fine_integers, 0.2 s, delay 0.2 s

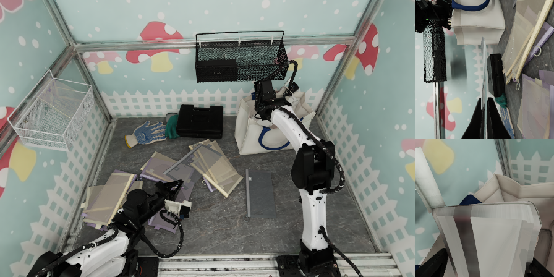R 582 -278 242, 68 -56 -47, -73 -56 -38, 83. L 251 134 152, 73 -66 -15, -12 10 -99, 1. Camera -150 27 886, 64 0 -77, -1 -100 -1
58197,-27790,24181,21855,-13953,15359,8338,25135,13436,15183,-8377,18746,-16090,143

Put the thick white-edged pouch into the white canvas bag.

58193,-28868,18494,22613,-17281,12398,6444,25125,13433,15176,-8380,18755,-16089,0
